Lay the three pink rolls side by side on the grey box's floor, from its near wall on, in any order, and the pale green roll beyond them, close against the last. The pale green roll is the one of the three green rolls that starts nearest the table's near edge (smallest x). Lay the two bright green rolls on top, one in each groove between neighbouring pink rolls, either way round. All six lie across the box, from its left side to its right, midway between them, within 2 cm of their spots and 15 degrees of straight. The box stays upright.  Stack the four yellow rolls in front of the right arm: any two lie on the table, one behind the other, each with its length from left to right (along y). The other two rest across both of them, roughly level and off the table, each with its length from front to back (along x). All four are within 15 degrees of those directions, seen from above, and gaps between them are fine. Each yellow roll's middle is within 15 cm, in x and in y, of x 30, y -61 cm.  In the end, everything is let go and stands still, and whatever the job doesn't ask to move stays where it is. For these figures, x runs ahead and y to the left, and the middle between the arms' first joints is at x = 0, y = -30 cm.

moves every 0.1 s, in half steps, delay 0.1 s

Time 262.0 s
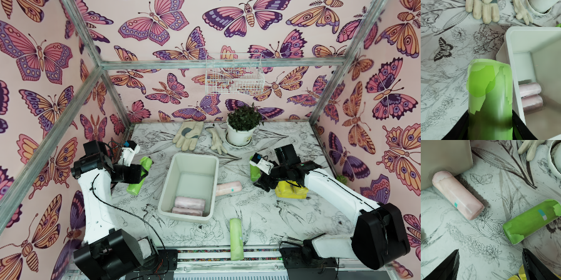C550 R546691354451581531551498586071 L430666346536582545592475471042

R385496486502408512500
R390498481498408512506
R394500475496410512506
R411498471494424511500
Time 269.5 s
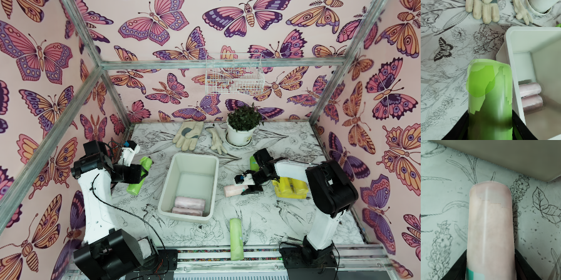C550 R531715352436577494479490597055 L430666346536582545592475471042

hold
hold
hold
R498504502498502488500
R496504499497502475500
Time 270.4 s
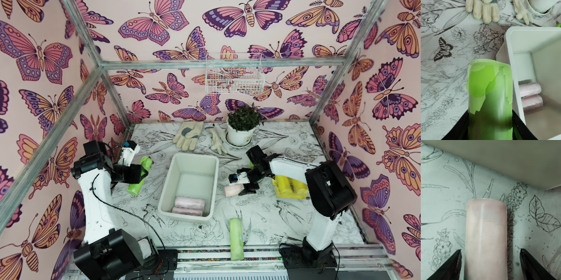C550 R526712352447584495476491597065 L430666346536582545592475471042

R527536492490508456500
R529534494490508468500
R525526497495504477500
R516520502498502484500
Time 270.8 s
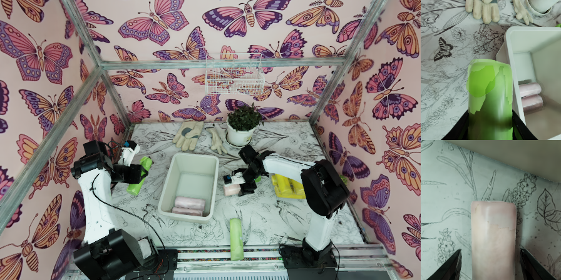C550 R527713351460592493478498598065 L430666346536582545592475471042

R509518505498502488500
R507516505499500490500
R506514503499500492500
R504508501499500494500
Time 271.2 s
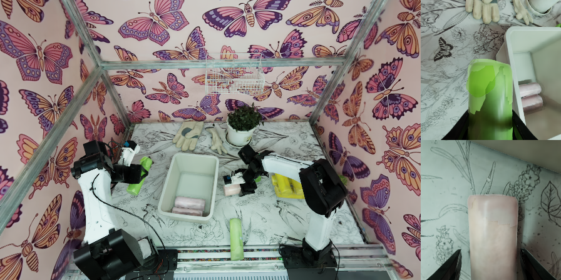C550 R529715351464593493479499598065 L430666346536582545592475471042

hold
hold
hold
hold
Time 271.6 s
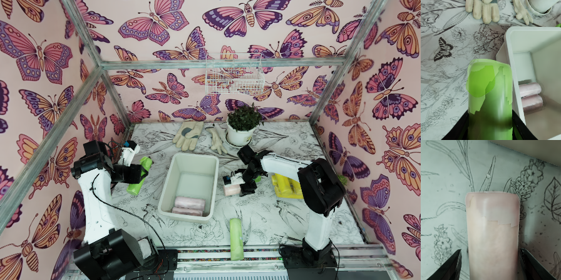C550 R529716352466594493479500598065 L430666346536582545592475471042

hold
R500500500500500500460
R500500498500500500460
R500500498500500502473
R498500500500500502480
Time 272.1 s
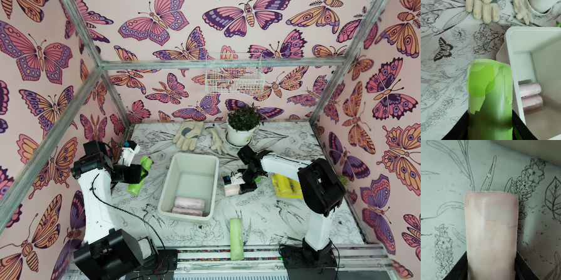C550 R529716352467594493479500598042 L430666346536582545592475471042

R498500500500500502480
R498500500500500502480
R498474500
R498446500
R496400499499502504490
R494360501501504506490
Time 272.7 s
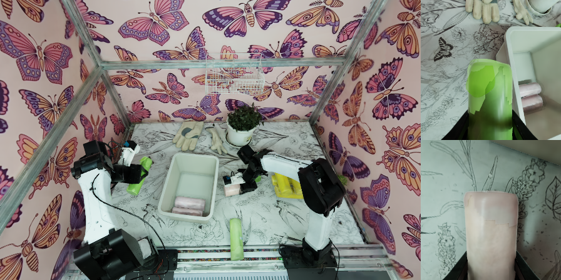C550 R529715351467594492479501598042 L430666346536582545592475471042

R490326499499510510490
R491312491496514514490
R484316482490518515490
R480326471484520516490
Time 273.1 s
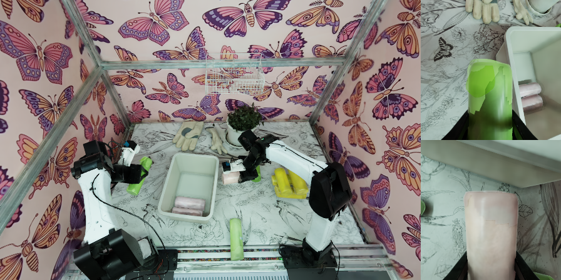C550 R526694355464593496482498598042 L430666346536582545592475471042

R442360470482522516490
R401396470481524518490
R367456471478522515490
R351498481476524515490
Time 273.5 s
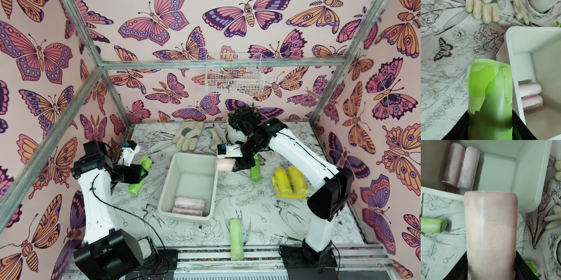C550 R515667354454589499493498600042 L430666346536582545592475471042

R345514495480526513490
R341506508487528518490
R347512513492526517490
R359526513492526511490
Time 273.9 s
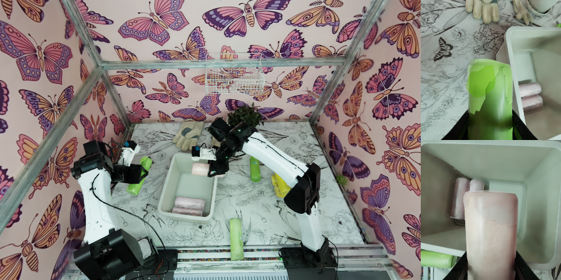C550 R491672351452587493502509600042 L430666346536582545592475471042

R408566509488520496490
R451598505486516484490
R488618502485512476490
R497620504487508474490
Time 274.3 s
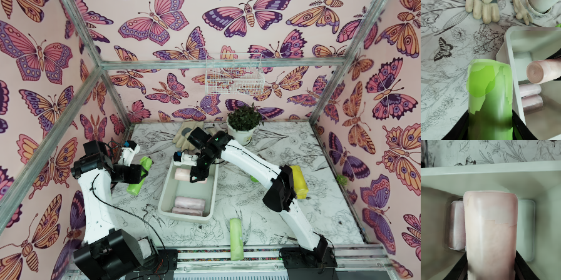C550 R476685350454588489509516598042 L430666346536582545592475471042

R501616504492504483490
R500616502496502487490
R497602495
R484586496505500505490
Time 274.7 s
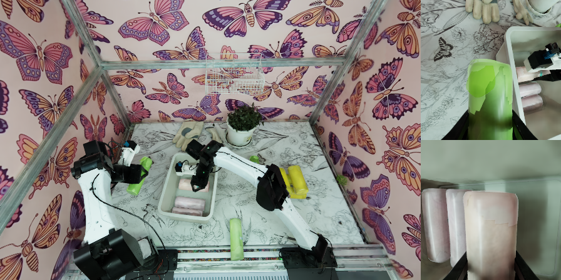C550 R479705349466593483514523596041 L430666346536582545592475471042

R477556489509500509490
R472520482511500512490
R471496490513500510490
R473496490509500509490
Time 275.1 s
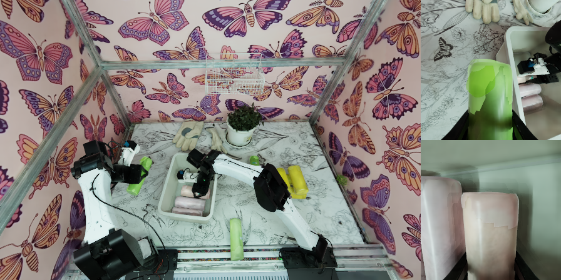C550 R479715346467593483515523596041 L430666346536582545592475471042

R480498495507498507490
R490498499505500505490
R492498501505500505490
R492498501505500505490
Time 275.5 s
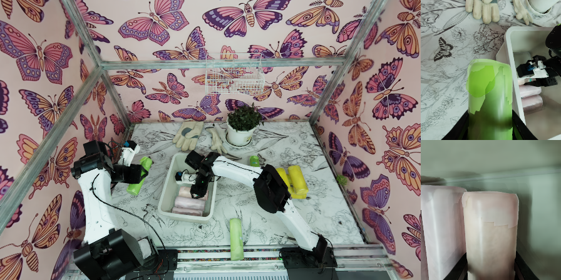C550 R477715345465592484515522596041 L430666346536582545592475471042

R492498501
R492498501
R492498501
R494498501
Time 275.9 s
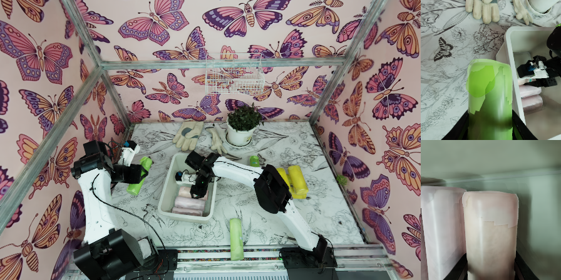C550 R477715345464592486515521597041 L430666346536582545592475471042

R498498502
hold
hold
R501498504500500500514
